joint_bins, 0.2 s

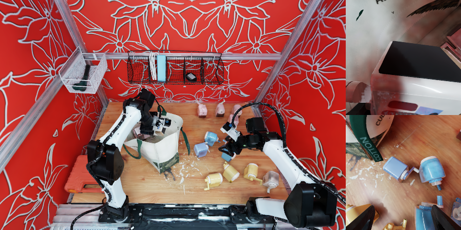R joints 2 75 57 -47 -34 -40, 287 -199 165, 34 58 -74, 79 -61 -11, 78. L joints -15 103 98 -68 5 83, 377 175 187, 25 -17 -95, -95 13 -27, 77. Camera -135 67 880, 65 0 -76, 0 -100 0

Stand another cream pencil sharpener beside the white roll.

142 129 137 125 135 146 219 133 121 135 120 135 105 101
